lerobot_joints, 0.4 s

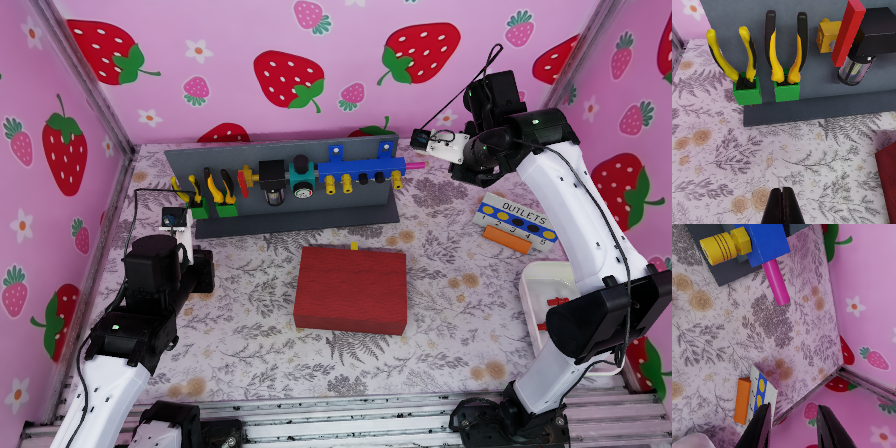R joints 14 101 111 -68 8 -62, 427 -230 283, 57 -1 -82, 78 -30 55, 32. L joints -10 47 41 -28 -7 -3, 290 272 216, 82 -2 -57, -5 -100 -3, 0. Camera -90 42 874, 55 -4 -84, -5 -100 1
{"right_j1.pos": 13.8, "right_j2.pos": 100.6, "right_j3.pos": 110.9, "right_j4.pos": -68.0, "right_j5.pos": 8.4, "right_j6.pos": -62.4, "right_grip.pos": 34, "left_j1.pos": -10.1, "left_j2.pos": 46.5, "left_j3.pos": 41.0, "left_j4.pos": -27.8, "left_j5.pos": -7.1, "left_j6.pos": -2.7, "left_grip.pos": 0}

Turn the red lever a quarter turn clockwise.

{"right_j1.pos": 4.7, "right_j2.pos": 84.3, "right_j3.pos": 94.3, "right_j4.pos": -71.7, "right_j5.pos": 2.5, "right_j6.pos": -33.8, "right_grip.pos": 35, "left_j1.pos": -21.5, "left_j2.pos": 52.0, "left_j3.pos": 25.9, "left_j4.pos": 15.7, "left_j5.pos": -23.0, "left_j6.pos": -3.9, "left_grip.pos": 16}
